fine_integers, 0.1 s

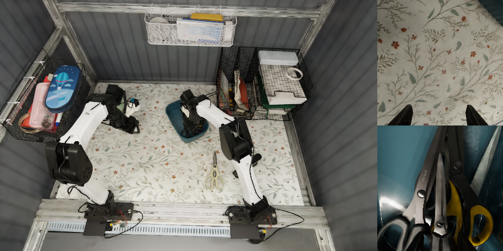R 420 -46 39, 15 7 -99, 54 -84 2, 36. L 328 231 151, 13 -25 -96, -41 -89 18, 60. Camera -154 -40 963, 53 2 -85, 3 -100 0
41969,-4595,3887,-29817,-8790,-2567,3644,32805,23147,15113,28470,-5967,2605,6018

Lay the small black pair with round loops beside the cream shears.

41967,-4593,3882,-29835,-8807,-2588,3610,32802,23125,15116,28463,-5967,2604,6106
